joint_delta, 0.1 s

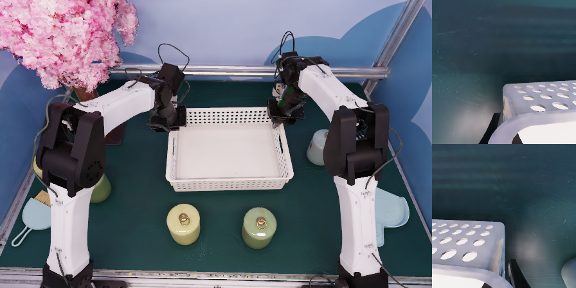R joints 12 134 123 -69 -6 9, 478 -187 78, 12 13 -98, 5 -99 -12, 8. L joints -21 124 101 -47 -3 -24, 465 132 72, 33 -8 -94, 4 -99 10, 8. Camera -104 -6 751, 60 1 -80, 2 -100 0

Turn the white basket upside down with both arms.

R489524492505512461492 L475490456524478448492
